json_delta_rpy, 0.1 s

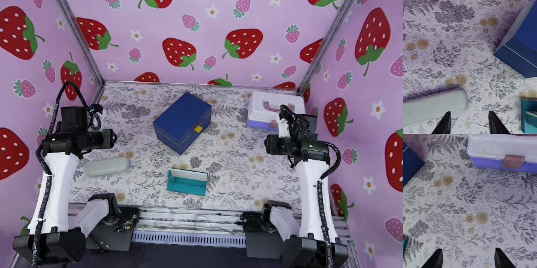R 239 -298 226, 60 15 -79, 9 -99 -12, 52. L 227 304 233, 60 -11 -80, -1 -99 12, 38. Camera -194 -42 911, 56 1 -83, 4 -100 1

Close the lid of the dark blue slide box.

{"right": {"position": {"x": -0.9, "y": -2.2, "z": 1.1}, "rotation": {"roll": -0.1, "pitch": 0.0, "yaw": -0.8}, "grip": 0.57}}
